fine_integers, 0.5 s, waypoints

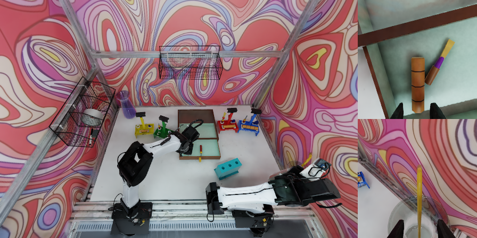R 101 -467 266, 61 -70 -37, -75 -66 1, 36. L 313 26 61, 33 -8 -94, -24 -97 0, 26. Camera -122 58 885, 64 0 -77, -1 -100 -1
10074,-46663,26589,20756,-9259,13989,3631,31328,2614,6141,30341,-3676,5253,2623

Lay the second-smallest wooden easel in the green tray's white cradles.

10086,-46659,26564,20765,-9260,13997,3672,32302,2224,3757,30199,-3704,5366,2708
